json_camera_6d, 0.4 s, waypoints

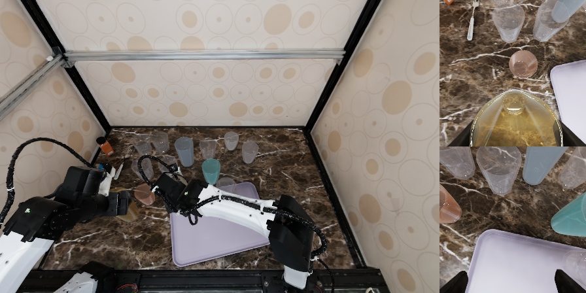R -132 173 716, -19 9 98, 91 -36 21, 93. L -331 172 619, 1 15 99, 100 -2 0, 83. Camera 798, 1 -64 -77
{"right": {"position": [-0.132, 0.173, 0.716], "rotation": [-0.375, -0.927, 0.009, 0.906, -0.364, 0.213], "gripper": 0.093}, "left": {"position": [-0.331, 0.172, 0.619], "rotation": [-0.015, -0.989, 0.146, 1.000, -0.016, -0.004], "gripper": 0.083}}

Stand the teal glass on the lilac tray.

{"right": {"position": [-0.040, 0.079, 0.754], "rotation": [-0.514, -0.855, 0.061, 0.800, -0.453, 0.394], "gripper": 0.093}, "left": {"position": [-0.236, 0.220, 0.596], "rotation": [0.353, -0.930, 0.106, 0.909, 0.314, -0.272], "gripper": 0.078}}
